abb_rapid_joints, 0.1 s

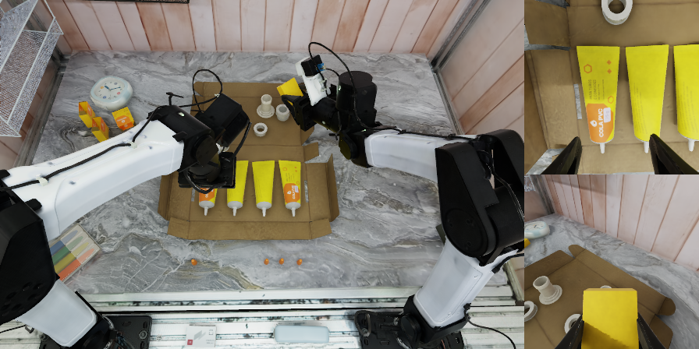R joints 18 111 61 29 -20 -8, 493 -88 134, 74 59 -34, 63 -78 0, 42. L joints -39 102 76 -54 -7 -37, 298 92 89, 22 -1 -98, -2 -100 1, 62. Camera -5 8 702, 45 -3 -89, -2 -100 3
T_ROB_R: MoveAbsJ [17.7,110.9,61.2,29.3,-19.8,-7.9], vmax, fine, tool0;
T_ROB_R: g_MoveTo 42.1;
T_ROB_L: MoveAbsJ [-39.0,102.0,76.2,-54.1,-7.4,-36.9], vmax, fine, tool0;
T_ROB_L: g_MoveTo 62.5;

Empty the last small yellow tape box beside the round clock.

T_ROB_R: MoveAbsJ [17.7,111.6,59.7,30.3,-20.4,-8.3], vmax, fine, tool0;
T_ROB_R: g_MoveTo 40.8;
T_ROB_L: g_MoveTo 62.8;
